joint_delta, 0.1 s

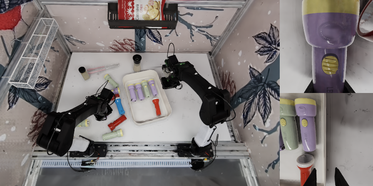R joints 21 108 89 -60 -5 6, 366 -148 114, 13 16 -98, 26 -96 -12, 28. L joints -22 83 39 -42 -7 -61, 214 241 21, 11 11 -99, 63 -78 -1, 37. Camera -90 32 911, 46 -2 -89, 0 -100 2

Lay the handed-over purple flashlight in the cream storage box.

R500500500500500500501 L491439587365540518479
